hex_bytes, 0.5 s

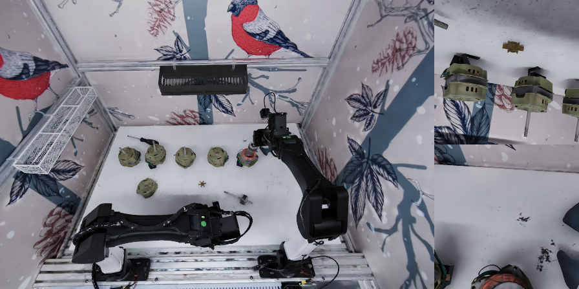R 172 650 591, -21 64 74, 98 10 19, 8. L -53 715 299, -7 64 77, -97 14 -21, 63. Camera 880, -1 77 64, 100 1 0

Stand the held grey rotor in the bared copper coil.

7E9801811800800800FFF8008008008008008004F0
